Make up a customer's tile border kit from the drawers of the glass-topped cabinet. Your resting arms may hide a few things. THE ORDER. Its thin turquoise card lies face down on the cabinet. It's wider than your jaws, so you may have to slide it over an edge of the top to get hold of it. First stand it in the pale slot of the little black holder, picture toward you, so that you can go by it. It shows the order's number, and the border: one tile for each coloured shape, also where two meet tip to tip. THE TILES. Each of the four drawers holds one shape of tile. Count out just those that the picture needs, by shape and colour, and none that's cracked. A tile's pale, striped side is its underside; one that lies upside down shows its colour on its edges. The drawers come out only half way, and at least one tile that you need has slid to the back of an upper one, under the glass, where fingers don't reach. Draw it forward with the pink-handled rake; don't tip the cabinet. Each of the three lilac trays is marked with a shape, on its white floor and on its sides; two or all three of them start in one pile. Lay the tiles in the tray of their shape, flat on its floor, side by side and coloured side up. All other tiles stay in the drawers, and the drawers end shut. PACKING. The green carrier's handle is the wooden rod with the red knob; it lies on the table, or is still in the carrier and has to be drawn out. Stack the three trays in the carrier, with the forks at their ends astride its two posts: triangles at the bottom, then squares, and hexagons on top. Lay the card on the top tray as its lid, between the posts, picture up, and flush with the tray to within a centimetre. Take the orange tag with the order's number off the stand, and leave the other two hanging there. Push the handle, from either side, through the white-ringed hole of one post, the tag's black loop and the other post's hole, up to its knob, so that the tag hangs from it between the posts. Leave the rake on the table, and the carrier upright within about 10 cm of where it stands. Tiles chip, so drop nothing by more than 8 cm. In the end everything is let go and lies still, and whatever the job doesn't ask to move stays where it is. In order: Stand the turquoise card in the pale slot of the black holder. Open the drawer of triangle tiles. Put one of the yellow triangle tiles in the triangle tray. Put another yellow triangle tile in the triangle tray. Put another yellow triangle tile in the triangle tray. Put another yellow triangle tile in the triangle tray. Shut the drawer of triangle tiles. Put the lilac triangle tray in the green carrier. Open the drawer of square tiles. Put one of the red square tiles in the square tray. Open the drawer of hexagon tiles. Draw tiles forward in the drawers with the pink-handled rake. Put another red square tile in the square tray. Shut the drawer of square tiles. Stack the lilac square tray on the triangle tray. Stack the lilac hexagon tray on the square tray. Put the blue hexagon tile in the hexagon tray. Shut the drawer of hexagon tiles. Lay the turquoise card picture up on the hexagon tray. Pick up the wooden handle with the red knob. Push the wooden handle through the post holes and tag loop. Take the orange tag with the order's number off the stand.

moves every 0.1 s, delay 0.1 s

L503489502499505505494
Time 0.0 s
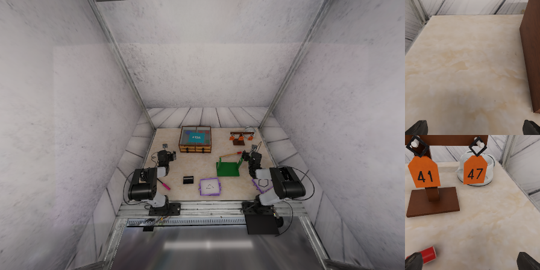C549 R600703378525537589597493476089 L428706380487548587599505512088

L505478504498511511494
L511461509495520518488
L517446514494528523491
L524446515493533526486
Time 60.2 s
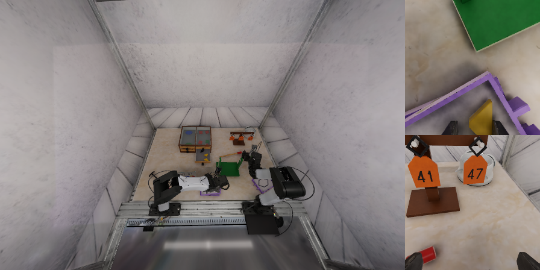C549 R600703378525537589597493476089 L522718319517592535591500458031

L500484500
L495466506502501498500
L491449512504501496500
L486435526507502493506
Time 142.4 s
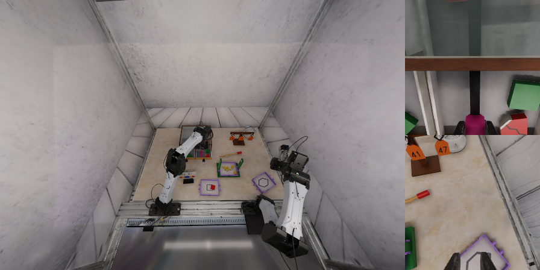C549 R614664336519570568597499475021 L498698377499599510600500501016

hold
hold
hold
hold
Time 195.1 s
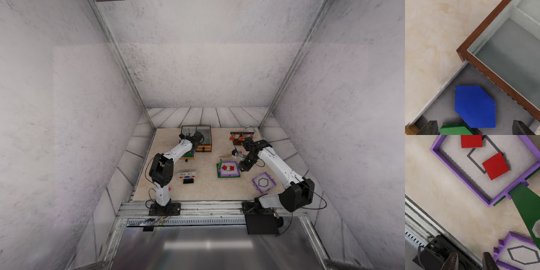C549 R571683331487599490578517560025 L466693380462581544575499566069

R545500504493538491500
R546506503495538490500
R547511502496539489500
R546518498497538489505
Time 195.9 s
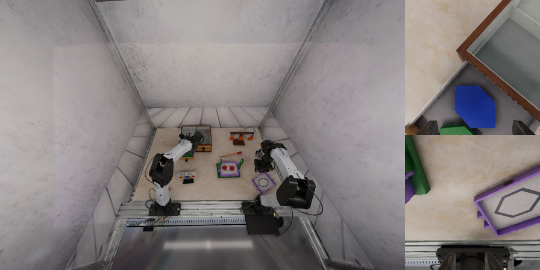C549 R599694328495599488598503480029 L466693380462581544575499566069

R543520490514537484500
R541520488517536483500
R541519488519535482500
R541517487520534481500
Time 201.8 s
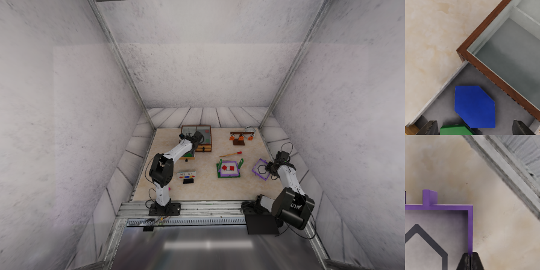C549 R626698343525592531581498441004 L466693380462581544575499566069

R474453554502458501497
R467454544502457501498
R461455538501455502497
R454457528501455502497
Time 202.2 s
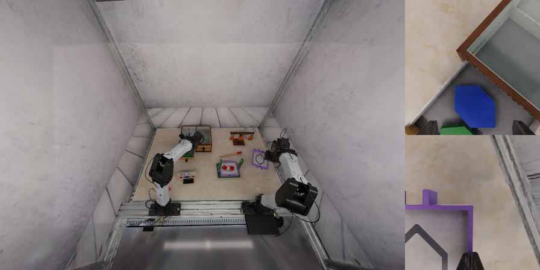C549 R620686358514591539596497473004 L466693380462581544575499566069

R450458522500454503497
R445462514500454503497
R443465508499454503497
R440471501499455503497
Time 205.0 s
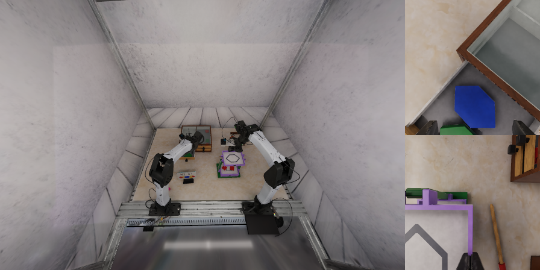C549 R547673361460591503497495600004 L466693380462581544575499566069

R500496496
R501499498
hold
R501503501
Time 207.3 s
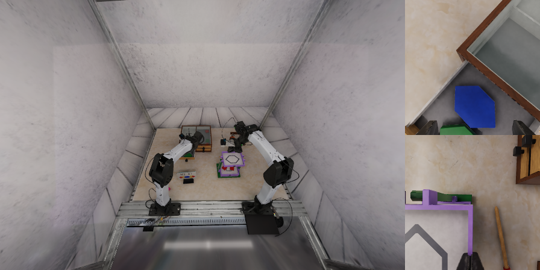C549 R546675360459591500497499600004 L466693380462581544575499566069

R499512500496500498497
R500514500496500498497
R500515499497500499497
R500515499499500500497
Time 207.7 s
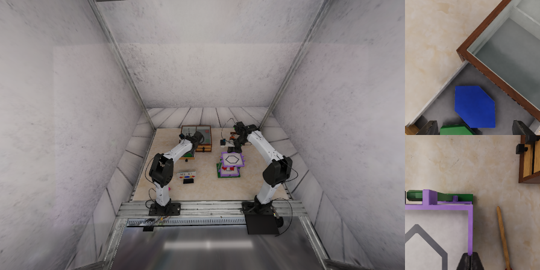C549 R546678360460592497497501600004 L466693380462581544575499566069

R500513501
R501508501
R501502501
hold
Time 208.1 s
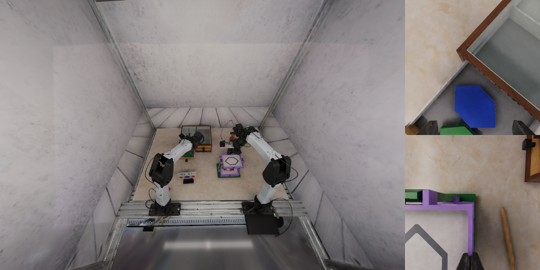C549 R546681360460591497497502600004 L466693380462581544575499566069

hold
hold
hold
hold
R501498501
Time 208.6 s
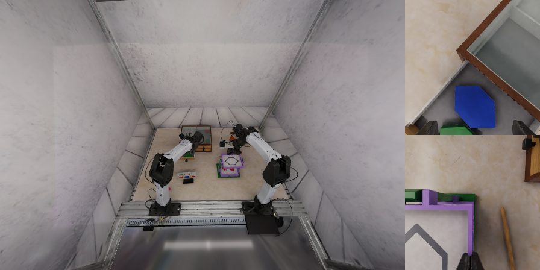C549 R546681360460591497497502600004 L466693380462581544575499566069

R501498501
R501506501 L499505502
R501513501 L497511504
R501526501 L496516505
R500535502 L495521506
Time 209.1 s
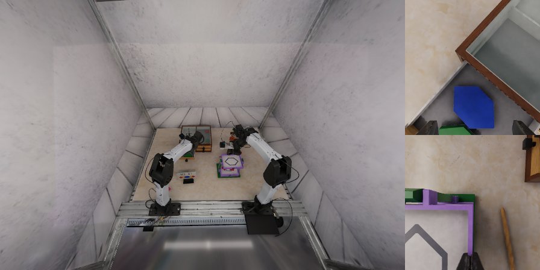C549 R546684360459591498497501600004 L466694381462581545575498566069

R500541502 L495522505
R500541503 L497521505
R500539503 L499520503
R499537503 L500520503
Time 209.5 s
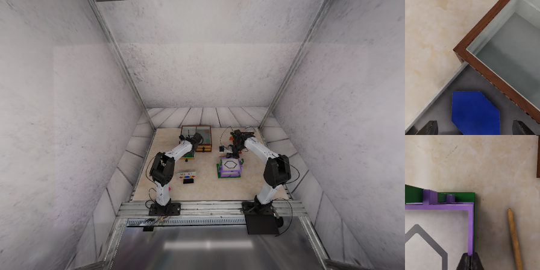C549 R546696359459591498497501600004 L465700381462581544575499566069

R499533503 L500517502
R499530503 L500514502
R499524503 L499510502
R499521503 L499507501
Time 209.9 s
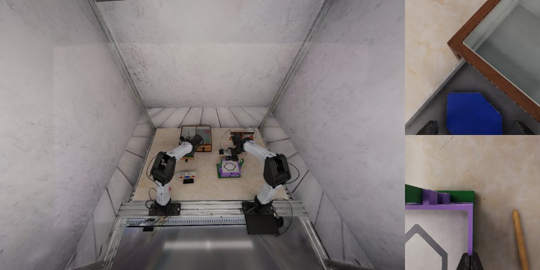C549 R547703360459591500497499600004 L465703382462581544575499566069

R499516503 L499507501
R499514502 L498507500
R499512501 L498507499
R500512500 L498507499
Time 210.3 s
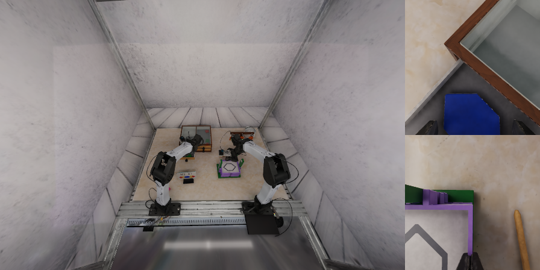C549 R547704360459591499497499600004 L465703382462581545575498566069

R500512500 L498506499499501500472
R500512500 L499503500499501500472
R500510500 L500501500499501500486
R500506500 L500501500499500500489
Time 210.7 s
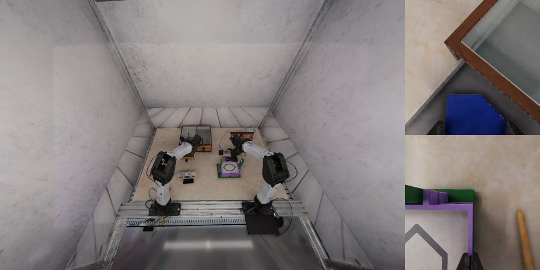C549 R547707360459591498497501600004 L465704382462581545576499566053

R500503500 L501501500500500500489
R500503500 L501501500500500499489
R500503500499500500518 L500501500
R500503500500500500518
R500502500500500500514
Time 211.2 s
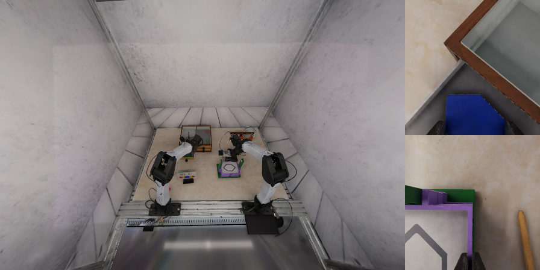C549 R546708360460591498497501600020 L465704382462581545576499566053

R500498499
R500496499
R500496499
R500496499
R500496499 L500501498
R500496499 L500501498
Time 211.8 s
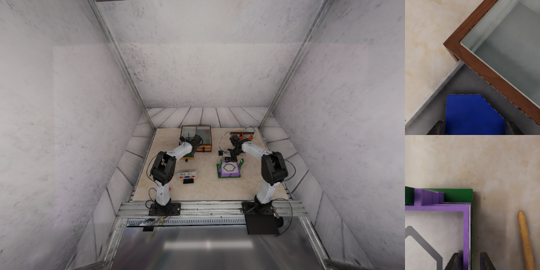C549 R546708360460592498497501600020 L465704382462581545576499565053

R500496499 L500501498
R499496499 L501501498
R499496499 L501501498
R500497499 L501501498
R500499499 L500501498
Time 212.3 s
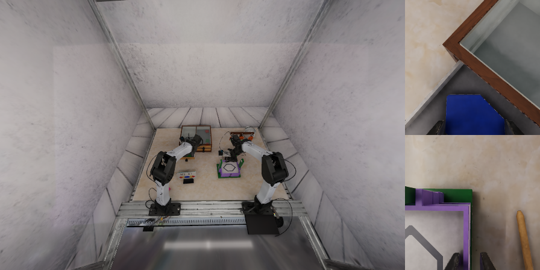C549 R546708360460591499497500600020 L465704382462581545576499565053

L500501498
L500501498
L501501498
R499491499 L502494497
R499483499 L502487496
R502466500500505500500 L505479492499501500490
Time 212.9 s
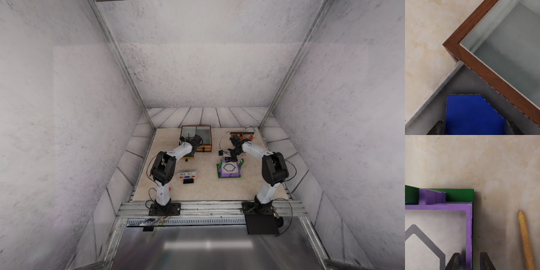C549 R547707359460592497497502600020 L465704382462581545576499565053

R503452504502510500500 L508471488500502499490
R511440505503522499500 L512467484502504498490
R520437503503533498500 L516464482505505497490
R535443502499541498500 L520462477507507497490
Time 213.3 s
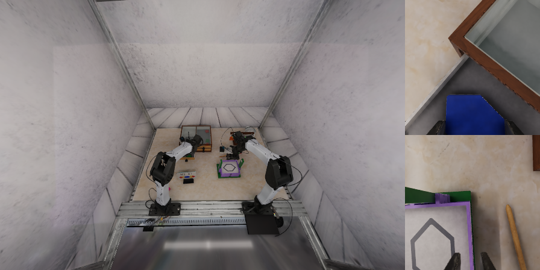C549 R550688359460591509517498599020 L467700379465582546578498563053

R544449504497544498500 L521466471506509497490
R553459505494546499500 L524468468506510496490
R558467503493546500500 L527466467507510495490
R561474498494545501500 L536465460507512494490
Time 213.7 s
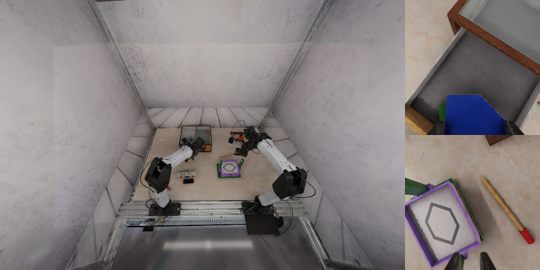C549 R565676360465592520554502584020 L474695370471582550584496554053

R562476494496545501500 L543465454506514493490
R561479489500544501500 L548469450505515492490
R559482485503543501500 L549473449503515492490
R556488480508541501500 L550479449503514492490
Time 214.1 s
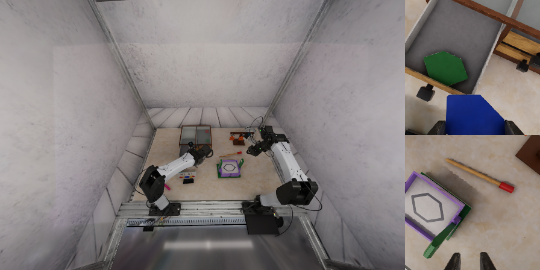C549 R585669355475591533586505551020 L490689355487581557592489537053

R553492478512540500500 L550483449502514493490
R550493479517539499500 L551485450503514492490
R549490482521538497500 L551485453503513491490
R548489484523537496500 L550485461503511491490
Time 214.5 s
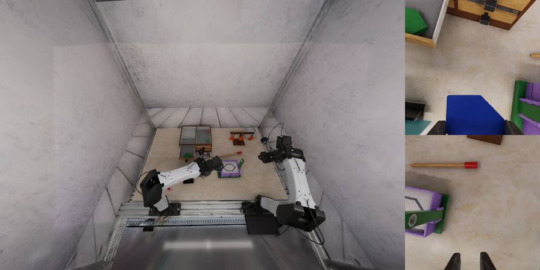C549 R600668342492586550599502513020 L507689338501582557597486518053

R548487486523536495500 L550486469502510491490
R539488493519528495500 L547488480502508491490
R532488499516521496500 L544490485502506492490
R522488507511513496500 L541491490503505493490
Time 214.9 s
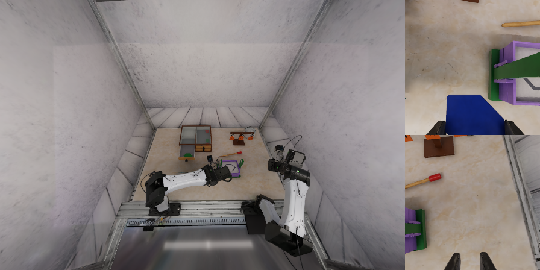C549 R610666334512575565598500482020 L520690328510583555598483507053

R516491510507508497500 L541490492503504493490
R512491512505504497500 L540491496503503494490
R510492511505503497500 L539492499503503495490
R510492510504502497500 L538492503503502497490
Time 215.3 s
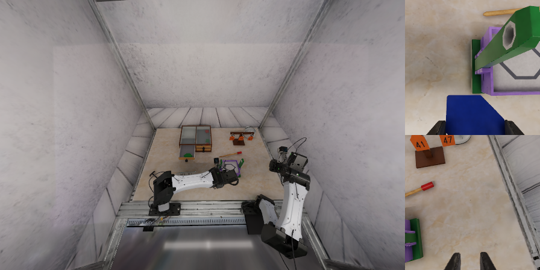C549 R612666334515573566597501477020 L530693327513583555598483503053

R509492510504502497500 L537493505503501499490
R508494509503502497500 L535493509503501500490
R506495506502501497500 L532494511503500502490
R504496503 L526495514503500505490
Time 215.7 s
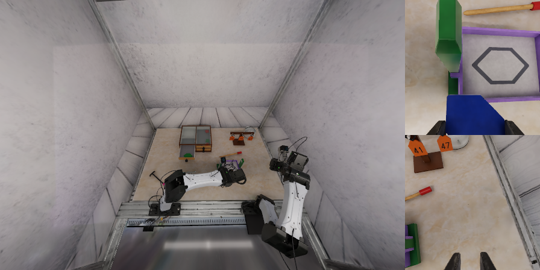C549 R614665336518571568597500475020 L542695330513583555598483502053

R502497501 L523495517504500507490
R500498500 L519497519504499508490
L514498523504498509490
L509498526505498510490
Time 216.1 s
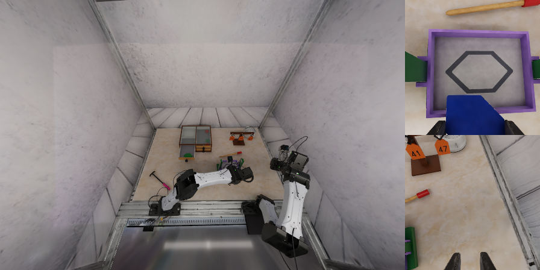C549 R614664336519571568597499475020 L551698334509584554599488502053

L506498527505498511490
L502496521505499510490
L499493516505499508490
L495490509505500506490
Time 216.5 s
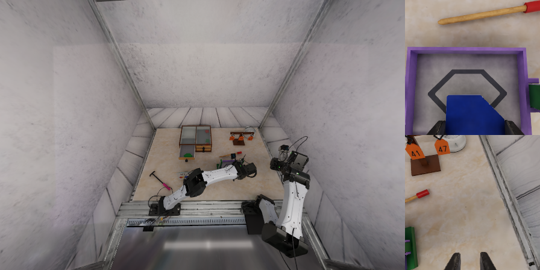C549 R614664336519571568597499475020 L554702341502584554600496503053

L495487506505500504490
L496486506506500503490
L497486506506499502490
L498486506506499501490
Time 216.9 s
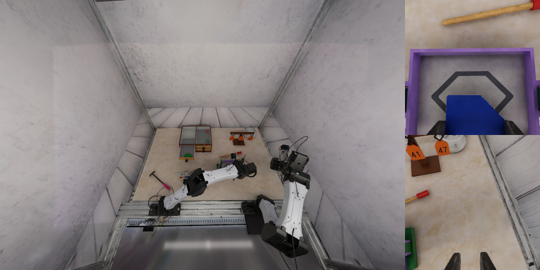C549 R614664336519570569597499475020 L553702341500584554600499503053

L499486506506499501490
L499489505505499501490
L499493503503500501490
L499498500
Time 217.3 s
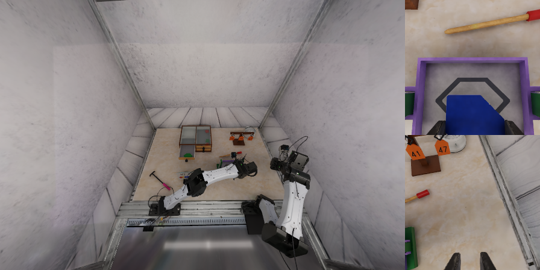C549 R614664336519571568597499475020 L553698342499582558600498504053

hold
L500501499
L501501499
hold
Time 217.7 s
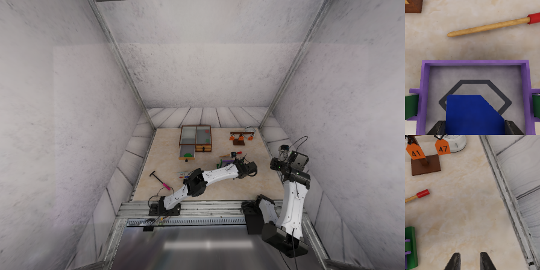C549 R614664336519571568597499475020 L553699342498582558600500504053

L501501499
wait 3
L501505500
L501509500
L501517501
L501522501
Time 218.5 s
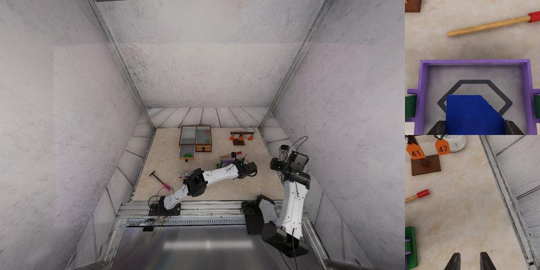C549 R614664336519571568597499475020 L553701342497582558600501503053

L502520501
L504515501501500497490
L504509501501500496490
L504505501501500497490
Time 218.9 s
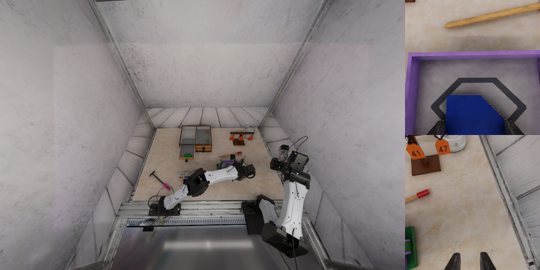C549 R614664336519571568597499475020 L552707343497581558600502503053

L503502500
L501502499
hold
hold
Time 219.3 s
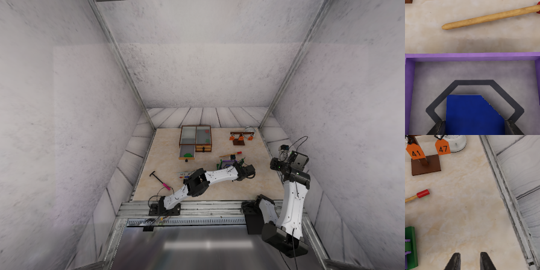C549 R614664336519571568597499475020 L553708343498581559600501503053

hold
hold
L500501499499500499514
L500502499499500499510
L500501499499500499507
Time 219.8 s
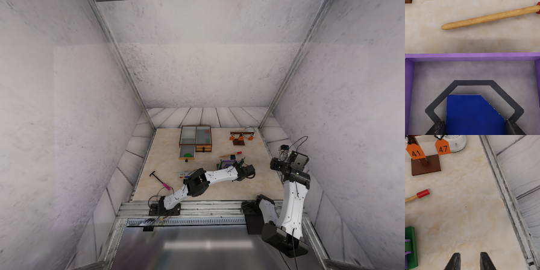C549 R614664336519571568597499475020 L553708343498581559600501503064

hold
L501498499
L500498499
L500498499
L500490499
L500482499
L498474496499500498500
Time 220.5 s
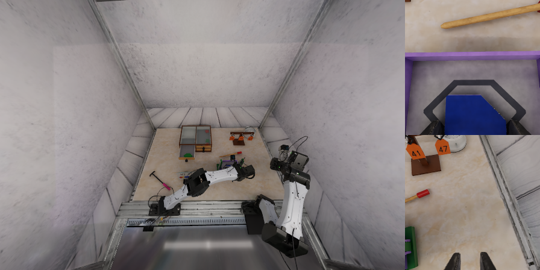C549 R614664336519571568597499475020 L553708343498581558600501503063

L497468495500501497500
L483462480501504492500
L471455465501507487500
L457453461501510484500
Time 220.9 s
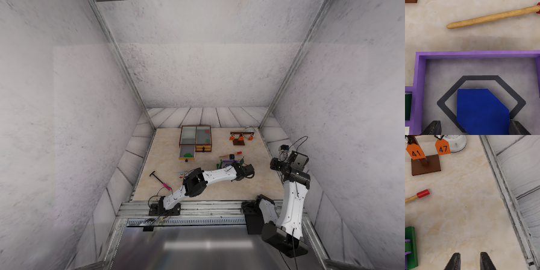C549 R614664336519571568597499475020 L544703338498583556600501502063

L464450463502512479500
L462458480500510483500
L457467494497508489500
L452478509495505497494
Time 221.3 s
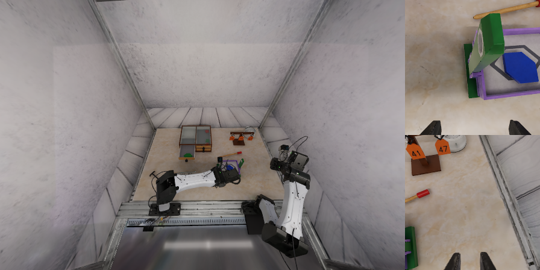C549 R614664336519571568597499475020 L527689327517582555599485492063

L444486520493502503494
L440495527492501508495
L438503528491501511500
L436510527490501513500
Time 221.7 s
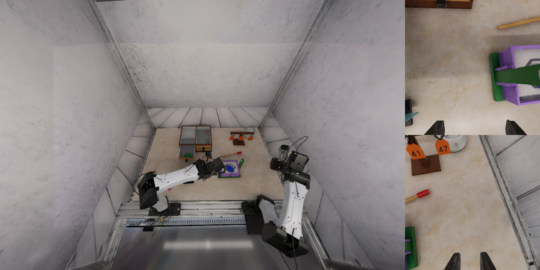C549 R614664336519571568597499475020 L508685337513586550599487497056

L436513525489501513500
L438518522489501510500
L440522521491501508500
L445528523493502505500
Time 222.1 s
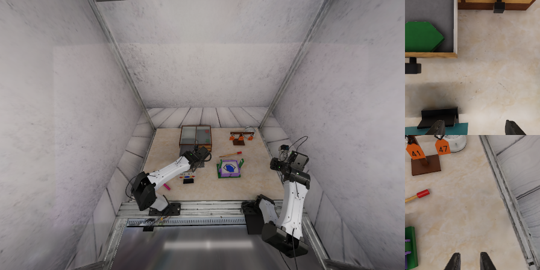C549 R614664336519571568597499475020 L485692347500592539600499504056

L450530527496504502500
L466524530500505499500
L479517530503506497500
L496507528504507497500
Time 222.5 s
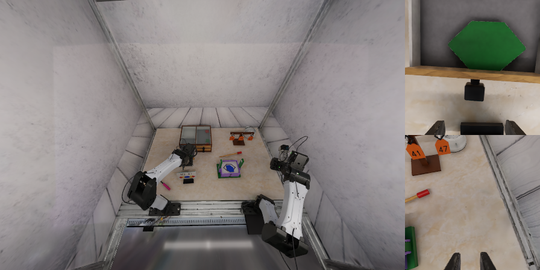C549 R614664336519571568597499475020 L467701353496594533600502507056

L505505525503506497500
L507504520503505498500
L506501519503503498500
L506496530509502498500
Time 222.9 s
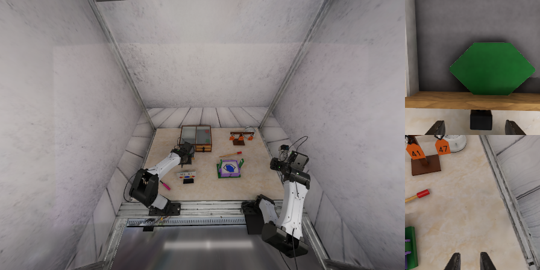C549 R614664336519571568597499475020 L467704357499594534600500501056

L505496540514501499500
L505495549518501499500
L504494554521500500500
L504493559523499500500
